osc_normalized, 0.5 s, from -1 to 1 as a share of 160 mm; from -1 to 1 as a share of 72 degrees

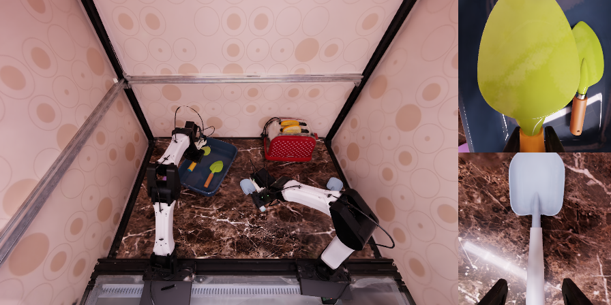R 289 -79 68, 30 15 -94, 46 -89 0, 53. L 487 236 111, 19 -10 -98, -43 -90 1, 19. Camera -120 67 905, 64 0 -77, 0 -100 0

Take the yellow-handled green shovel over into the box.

[0.010, -0.001, -0.217, 0.002, -0.002, -0.006, -0.13, -0.023, 0.008, -0.416, -0.006, -0.011, 0.015, 1.00]
